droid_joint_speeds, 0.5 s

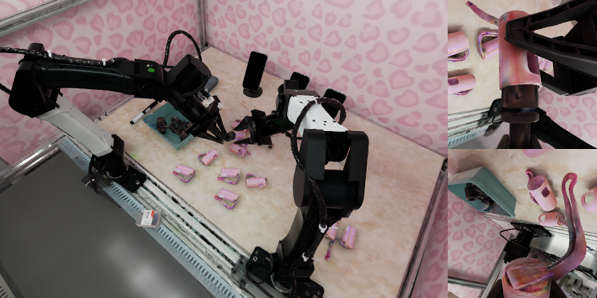R joints 30 103 79 -56 -52 69, 247 -14 150, -29 74 -61, -64 -62 -45, 30. L joints -47 72 57 -31 27 -84, 183 2 199, 9 -76 -64, 40 -56 73, 13. Camera -169 -224 733, 49 31 -81, 53 -84 0

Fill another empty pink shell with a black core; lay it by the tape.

[0.04, -0.08, -0.09, 0.05, 0.00, -0.41, 1.00, 0.00, 0.00, 0.00, 0.00, 0.00, 0.00, 1.00]
